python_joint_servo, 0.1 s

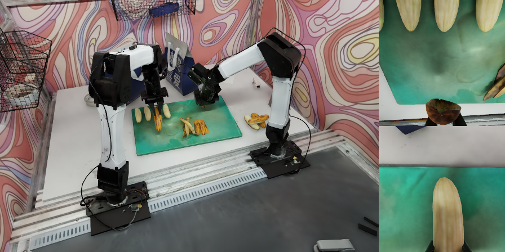R joints 36 99 58 -26 20 35, 341 -132 49, 50 -5 -86, -8 -100 2, 24. L joints -35 111 96 -81 4 -30, 273 97 111, -14 0 -99, -8 -100 2, 16. Camera -475 210 709, 70 -23 -67, -32 -95 -1
right.servo_j([0.621, 1.719, 1.019, -0.458, 0.342, 0.619])
right.gripper.move(0.024)
left.servo_j([-0.612, 1.944, 1.679, -1.413, 0.073, -0.521])
left.gripper.move(0.016)

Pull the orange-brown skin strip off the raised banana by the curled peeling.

right.servo_j([0.617, 1.761, 0.992, -0.395, 0.325, 0.625])
right.gripper.move(0.023)
left.servo_j([-0.613, 1.947, 1.678, -1.420, 0.075, -0.525])
left.gripper.move(0.015)
